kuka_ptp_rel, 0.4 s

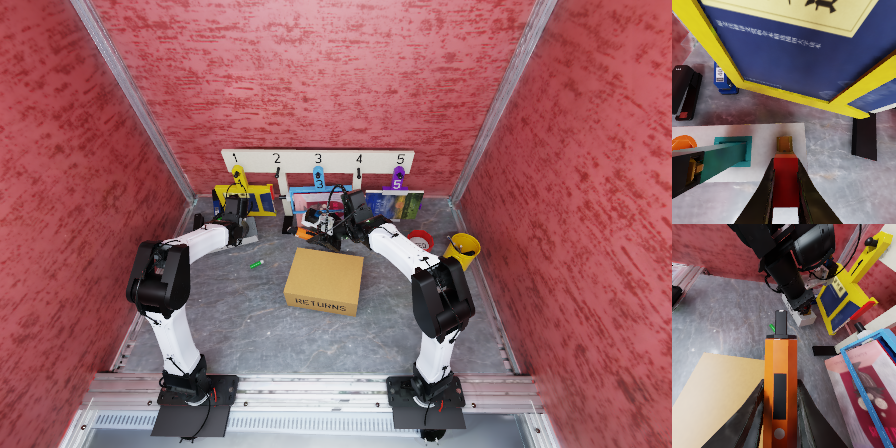R joints 26 104 82 -20 -43 -44, 379 11 205, 19 84 -52, 98 -10 19, 28. L joints -8 112 75 -12 -14 -19, 504 270 87, 65 15 -74, 25 -97 2, 20. Camera -125 -63 881, 63 0 -77, 1 -100 0

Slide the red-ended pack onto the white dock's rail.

R: GRIP(0.0)
L: PTP_REL {A1 -0.31, A2 1.20, A3 0.80, A4 -1.88, A5 -0.73, A6 -1.16}
L: GRIP(0.0)
